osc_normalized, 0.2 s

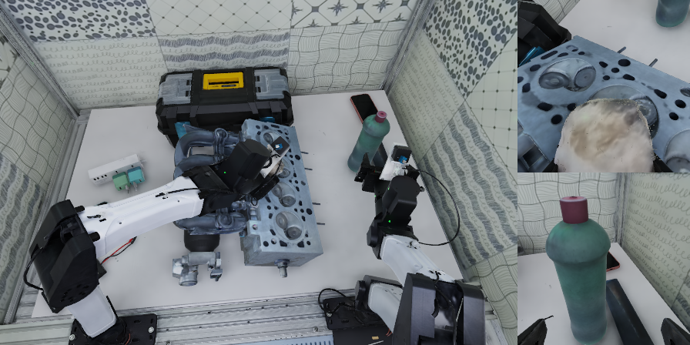R 331 -400 163, 95 -28 -17, -28 -96 0, 87. L 330 -88 169, 63 -43 -65, -73 -62 -29, 56. Camera -90 -45 826, 53 -3 -85, -8 -100 -1

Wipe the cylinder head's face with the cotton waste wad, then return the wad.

[0.000, 0.000, 0.000, 0.000, 0.000, 0.000, -1.00, -0.170, -0.001, -0.004, 0.001, -0.003, 0.005, -0.13]
